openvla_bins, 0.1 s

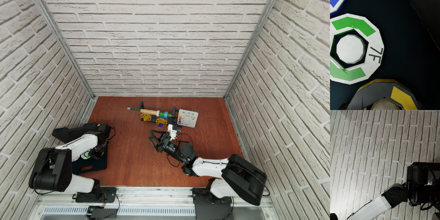R -66 126 688, -83 -53 16, -15 49 86, 93. L -418 255 869, -45 47 76, 28 -73 62, 66. Camera 881, 0 -63 -78

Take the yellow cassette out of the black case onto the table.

117 134 127 128 129 125 255 128 127 123 126 129 127 162
